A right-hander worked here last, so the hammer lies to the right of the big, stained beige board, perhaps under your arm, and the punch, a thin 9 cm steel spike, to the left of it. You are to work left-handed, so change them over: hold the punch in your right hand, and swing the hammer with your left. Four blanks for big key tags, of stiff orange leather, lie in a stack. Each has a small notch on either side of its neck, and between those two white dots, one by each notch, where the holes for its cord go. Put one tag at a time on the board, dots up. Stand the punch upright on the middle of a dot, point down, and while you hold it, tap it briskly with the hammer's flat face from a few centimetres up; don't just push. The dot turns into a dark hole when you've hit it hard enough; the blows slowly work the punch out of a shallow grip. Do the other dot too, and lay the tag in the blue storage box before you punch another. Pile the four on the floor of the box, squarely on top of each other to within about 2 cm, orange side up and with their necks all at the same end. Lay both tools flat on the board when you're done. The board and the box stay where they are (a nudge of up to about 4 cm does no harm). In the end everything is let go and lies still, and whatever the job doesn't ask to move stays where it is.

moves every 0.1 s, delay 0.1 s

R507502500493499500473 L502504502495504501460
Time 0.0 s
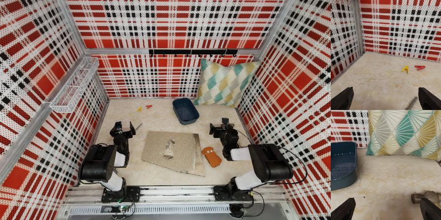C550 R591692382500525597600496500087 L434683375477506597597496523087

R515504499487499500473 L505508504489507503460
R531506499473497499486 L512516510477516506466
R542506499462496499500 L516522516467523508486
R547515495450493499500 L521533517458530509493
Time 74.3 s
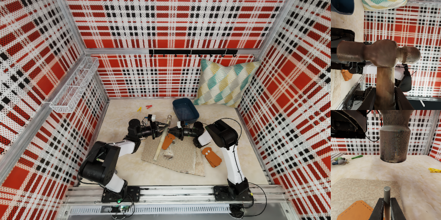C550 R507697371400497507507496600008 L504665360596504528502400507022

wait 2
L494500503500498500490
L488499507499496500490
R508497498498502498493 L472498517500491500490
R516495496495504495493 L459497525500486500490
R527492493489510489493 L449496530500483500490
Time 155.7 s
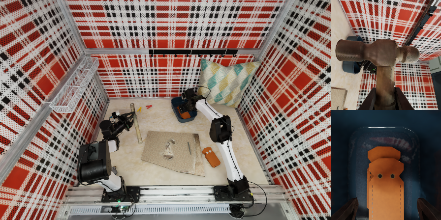C550 R542709426486588545595499531079 L453664382563500578493400505021

R498520501
R498516503
R498512502
R498510502
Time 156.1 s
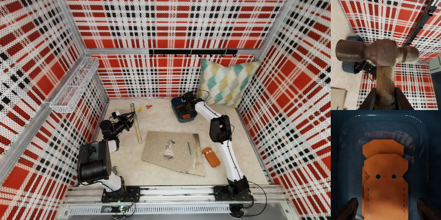C550 R542714426486588545595499531079 L453664382563500578493400505021

R498508501
R499507500
R499507499
R499507498
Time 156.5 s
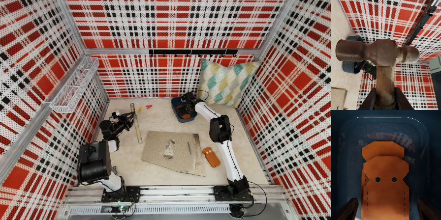C550 R541715427486588546595499531079 L453664382563500578493400505021

R499506498
R499506498
R499505498
R499502500
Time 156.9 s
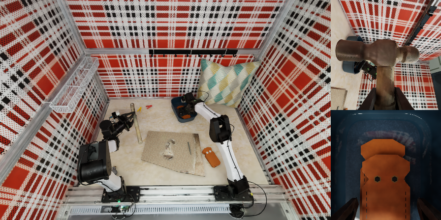C550 R542716426486588545595499531079 L453664382563500578493400505021

hold
hold
hold
hold
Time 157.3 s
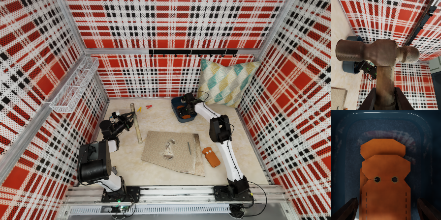C550 R542716426486588546595499532079 L453664382563500578493400505021

R499500499499500500495
R499500499499500500495
R499500499499500500492
R500500500500500500492
R501499500500500500492
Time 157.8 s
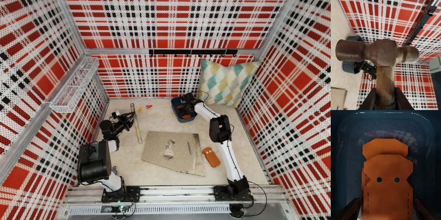C550 R541716426485588545595500532069 L453664382563500578493400505021

R502500500500501499492
R503500500500501499492
R503500500500501499492
R503500500500501499495
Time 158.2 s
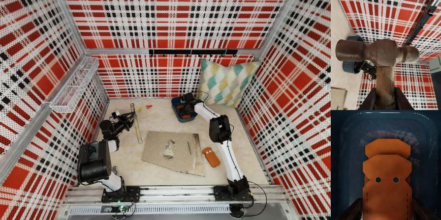C550 R540716426484588545595500533064 L453664382563500578493400505021

R503500500500501499495
R503500500500501499506
R503500500
R503500500
R502500500
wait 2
R501498500
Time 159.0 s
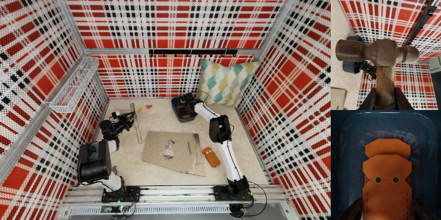C550 R541716426485588545595499532064 L453664382563500578493400505021

R501496500
R500492500501500501500
R499489500502500502500
R496488503503499502500
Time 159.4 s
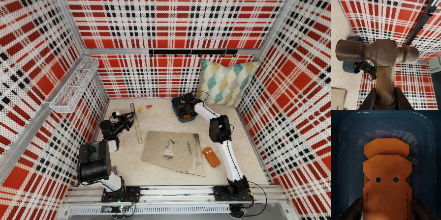C550 R541716426486588545595498532064 L453664382563500578493400505021

R494488505503499502500
R492488508503500502500
R491488511503500503500
R489491512504499504500
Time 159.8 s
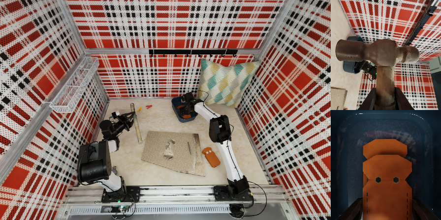C550 R542715428488587547595497531064 L453664382563500578493400505021

R488495509502499504500
R489498505501499503500
R489498505502499504500
R490497502501499504500
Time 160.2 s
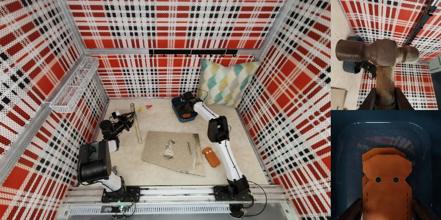C550 R541716429488587547595496530064 L453664382563500578493400505021

R490496502502498504500
R490496502502498504500
R490496502502498504500
R489496502502498504500
R489496502502498504500
R490496502502498504500
R491496502501498503500
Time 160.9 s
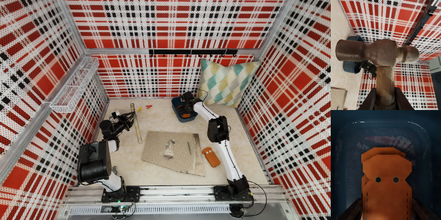C550 R541716430488587548595497530064 L453664382563500578493400505021

R492496501501499503500
R494496501
R497496502
R501497502
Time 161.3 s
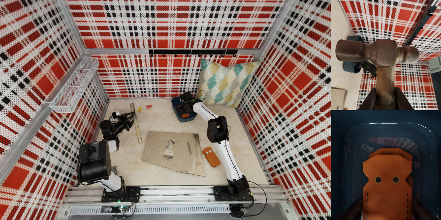C550 R538716430485587548595499531064 L453664382563500578493400505021

R502497502
R502497502
R502497502
R502497502
R502497502
R502497502
R501498502
R501498501
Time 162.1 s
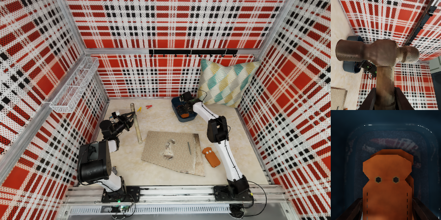C550 R538715430485586548595499531064 L453664382563500578493400505021

hold
hold
R501502499
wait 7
R501501500
R504501502
R505502503
R505502503
R505504503
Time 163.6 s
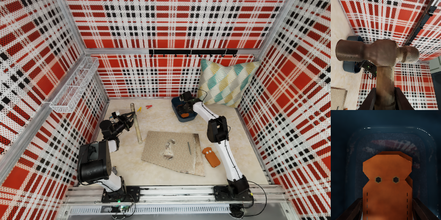C550 R538714430485586549595499531064 L453664382563500578493400505021

R504504502
R502505501
R501504501
R501504501
R501504501
R501504501
R501503501
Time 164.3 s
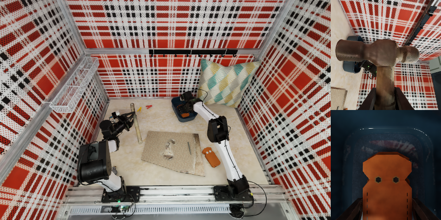C550 R539715431485586549595499531064 L453664382563500578493400505021

R502501501
hold
hold
hold
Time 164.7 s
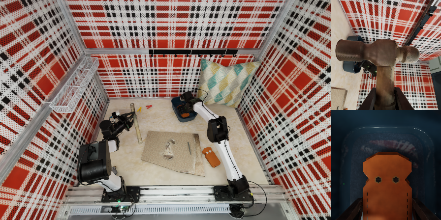C550 R540716431485586548595499531064 L453664382563500578493400505021

R499500499500500500514
R499500499500500500511
R499500500500500500506
hold
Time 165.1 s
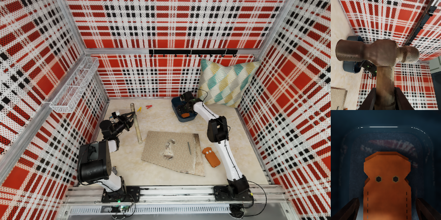C550 R540716431485586548595499531075 L453664382563500578493400505021

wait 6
R500494499501500500500
R500487499
R501469499504500501500
R501451498507500502500
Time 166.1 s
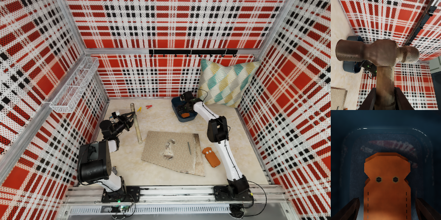C550 R540715431485586548595499531075 L453664382563500578493400505021

R504435488506500502500
R507420480505500502500
R515428459500500500500
R523447439493499498500
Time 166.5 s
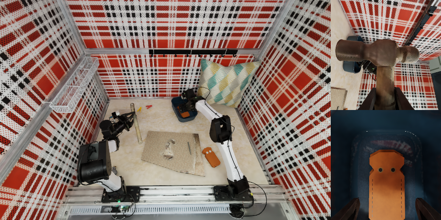C550 R541701426484585550595499531075 L453664382563500578493400505021

R530471421486499495500
R531482417483498494500
R531490415483498494500
R532491414484498495500
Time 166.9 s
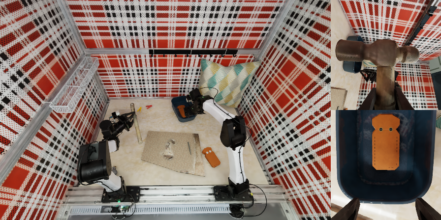C550 R550696402490593534594499533075 L453664382563500578493400505021

R533495414486498496500
R533498416488498496500
R532503418490498497500
R531506419490498497500
